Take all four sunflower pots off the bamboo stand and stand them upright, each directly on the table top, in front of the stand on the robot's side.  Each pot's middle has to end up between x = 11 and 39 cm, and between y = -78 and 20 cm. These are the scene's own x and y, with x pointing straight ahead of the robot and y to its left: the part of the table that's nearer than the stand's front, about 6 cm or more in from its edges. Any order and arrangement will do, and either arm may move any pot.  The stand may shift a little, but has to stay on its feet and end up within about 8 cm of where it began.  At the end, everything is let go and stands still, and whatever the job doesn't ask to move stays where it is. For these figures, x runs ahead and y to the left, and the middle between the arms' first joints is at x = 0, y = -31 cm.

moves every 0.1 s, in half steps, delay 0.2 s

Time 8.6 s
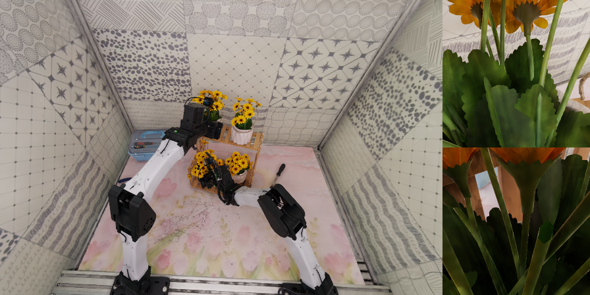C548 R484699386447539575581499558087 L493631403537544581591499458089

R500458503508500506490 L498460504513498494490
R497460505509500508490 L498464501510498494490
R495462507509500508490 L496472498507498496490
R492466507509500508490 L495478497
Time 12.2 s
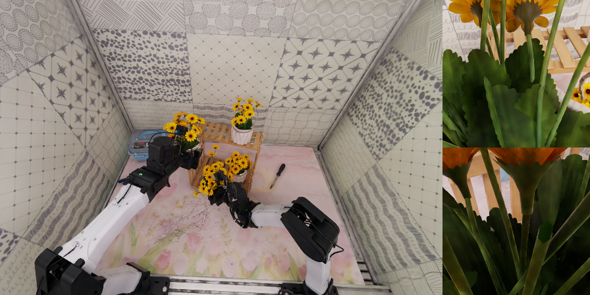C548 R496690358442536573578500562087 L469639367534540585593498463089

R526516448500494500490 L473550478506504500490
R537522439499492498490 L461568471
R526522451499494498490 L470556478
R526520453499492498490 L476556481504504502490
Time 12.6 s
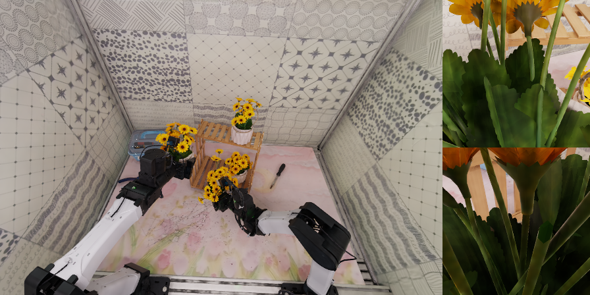C548 R501690352441536572577500563087 L464645362533539586594498465089

R529522451500490497490 L480556483506504500490
R539528442500488497490 L469574477
R531526457500490497490 L476560484
R532526461500490497490 L479560489504506502490
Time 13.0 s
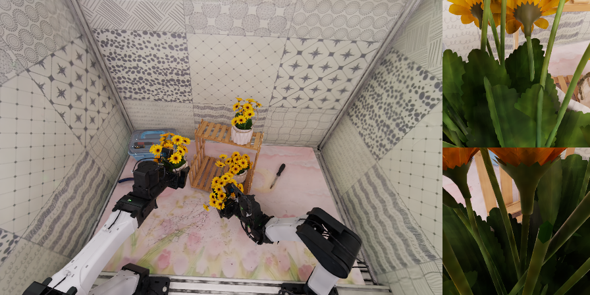C548 R505691345438536570575501566087 L458654358532539586594497466089

R535526458500490497490 L482562489506506500490
R548530452500490497490 L477578483506506500490
R536528463500492494490 L485562486504506502490
R535530464502492496490 L489560491505506503490
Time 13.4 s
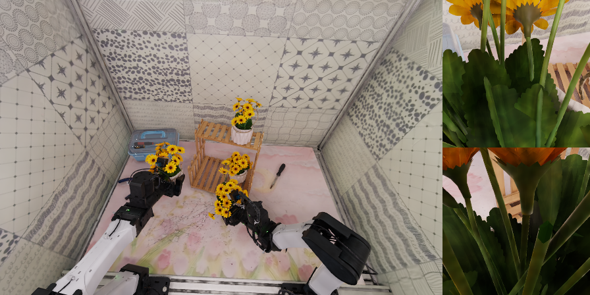C548 R510693339435535567572501569087 L453664355531540587595497468089

R537530460502490496490 L489558494508508501490
R548536452499488496490 L481580490507506502490
R538530461499490496490 L486570491504506502490
R531526465500490497490 L493572492504508502490
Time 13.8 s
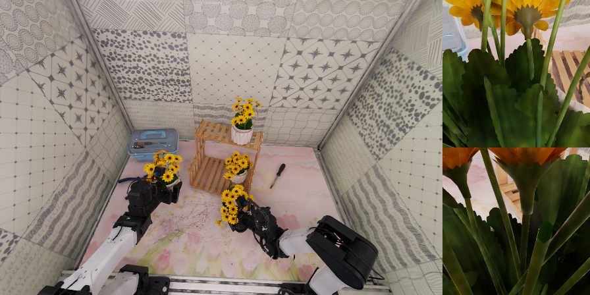C548 R516696334433536565570501571087 L449674353530538587595497469089

R526526463500490497490 L496568495507508502490
R534532460499490496490 L492584494506506500490
R528528468499492496490 L495568491504506502490
R523534469500492497490 L499562493507506502490
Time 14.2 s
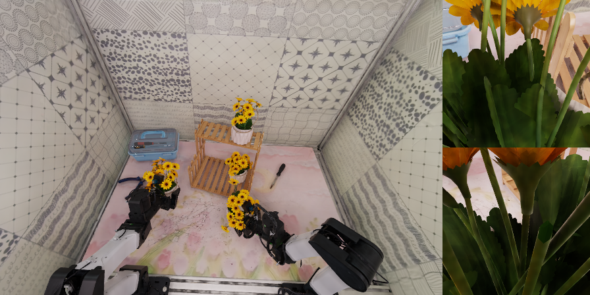C548 R521698330431535563568501574087 L447686352530540587595497469089

R520540469500492497490 L500556497513508502490
R519546470499494496490 L500552497511506501490
R517552471495496494490 L501554492508506501490
R511546477498496494490 L505536493514506501490
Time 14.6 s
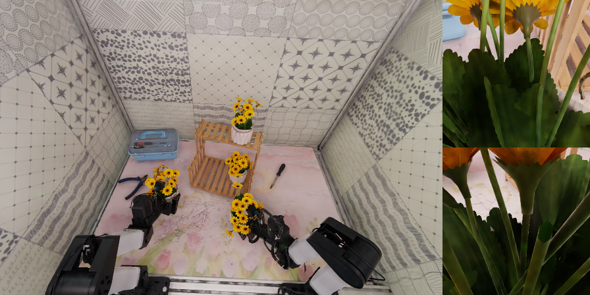C548 R524701327429534562566501575087 L446700352530543586595496469089

R510544481498498494490 L505530496514506501490
R511548482495498494490 L504530489510506502490
R511540482495498494490 L504514489508506501490
R511532482495498494490 L503512482503506500490
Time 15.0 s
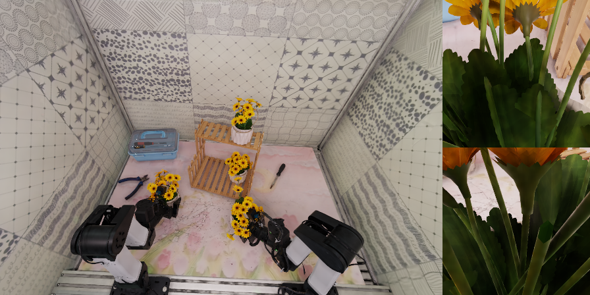C548 R524704326429533562566501575087 L446704353530538588595498469089

R511528482495498494514 L503512479498506501514
R513530481493498492508 L504516478496506501506
R514534480492498491507 L506518476496506501505
R514548477487498488500 L504528475491506502500
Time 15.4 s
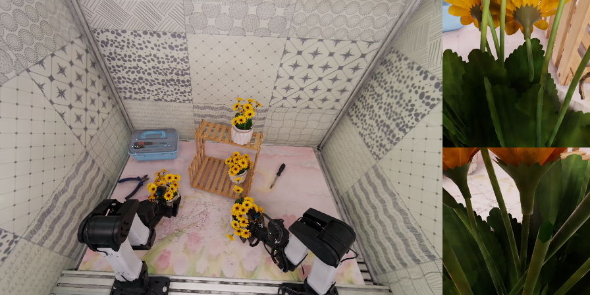C548 R523702327428529563566500575093 L446702354530534589595499468093

R517554477485498486500 L503534473487504501500
R514548482487500488500 L503536479486502502500
R518526481487500488500 L497524476484502503500
R520506480488500486500 L494514468480502504500
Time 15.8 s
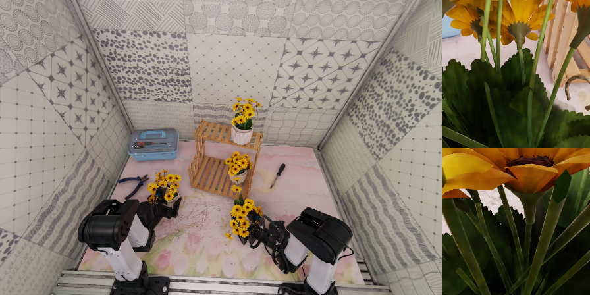C548 R525706325429534561565500576093 L446703352532534588594499467093

R529496475485500483500 L489506457476500505500
R533498471483500480500 L486500451474500507500
R545510458476500476500 L483506435468500506500
R555518444471500473500 L480516419463500506500
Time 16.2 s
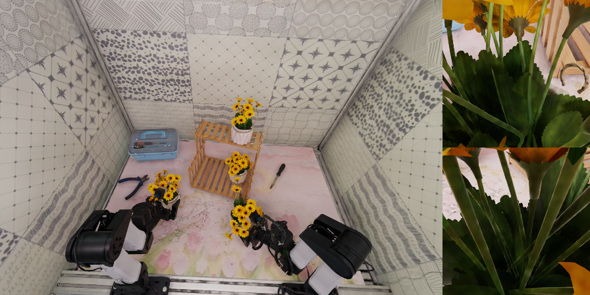C548 R527701323430536562565498576093 L444698349531536588594501467093

R567506431470498475500 L479506407464502502500
R573496423472498480500 L483500398466504501500
R566500426474498486500 L490500410468504496500
R550508432474496488500 L501498425471506494500
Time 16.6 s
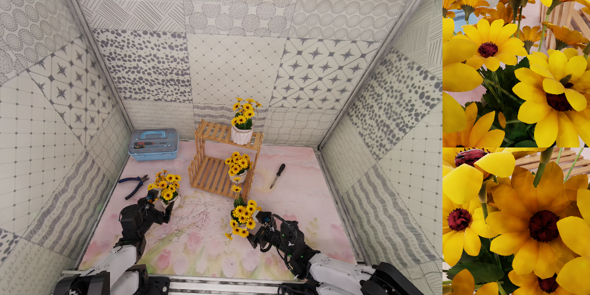C548 R537689317432536564567495574093 L438688338527538589595505469093

R527530449473494487500 L507510451474508491500
R514532464475494490500 L511518467478506493500
R504522478483496493500 L511518479482506495500
R501506489492498497500 L509504489490504498500
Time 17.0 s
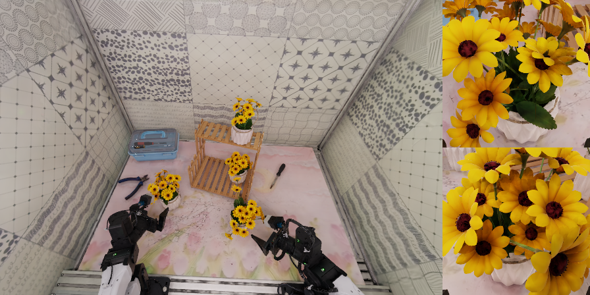C548 R542690311433543560566498575093 L438688332528544585595501468093

R499494496 L506494495
R499490498 L504490499
R500488500 L503488500
R498490501 L501492502
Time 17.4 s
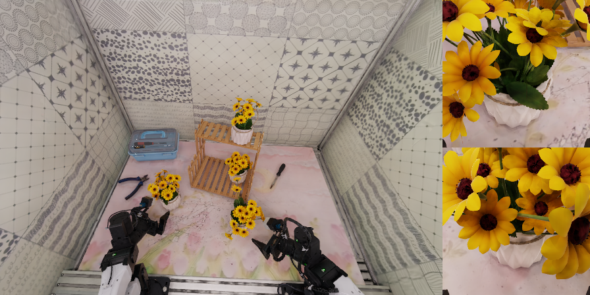C548 R542692310433547558566500575093 L438689331530548583594499467093

R498494501 L501496502
hold
hold
hold
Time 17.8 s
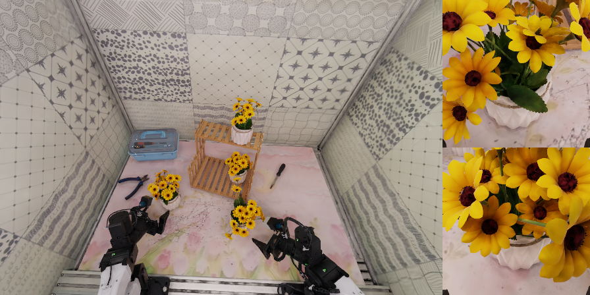C548 R542691310433546558566500576093 L438689331530548583594499467093

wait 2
R505476503 L520502493
R512452505501504502500 L541504483
R516428510503506503500 L558512475499500498500
R519424507501508502500 L558528473493494498500
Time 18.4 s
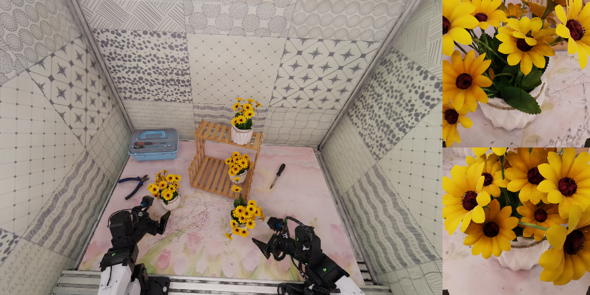C548 R543685311433545559566500575093 L445686329535544582592501460093

R521428506497508500500 L553548472485488498500
R516462500493506498500 L522548483483480499500
R512466508493506498500 L516538500490476501500
R510464518493508498500 L521532511494476500500
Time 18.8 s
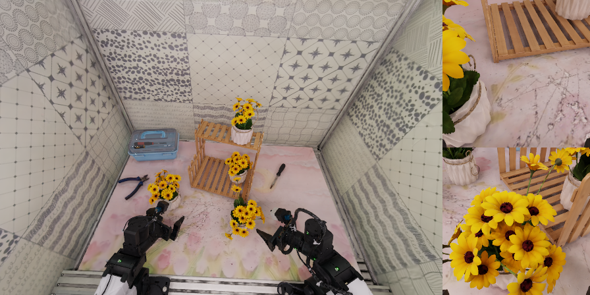C548 R545671314435540564569498572093 L459687324544545578587500451093

R511444530496512501500 L549532513497486500500
R508452525498510501500 L530520516502486499500
R505456533498512501500 L526504536509484495500
R504460544497516503500 L534492548513486491500
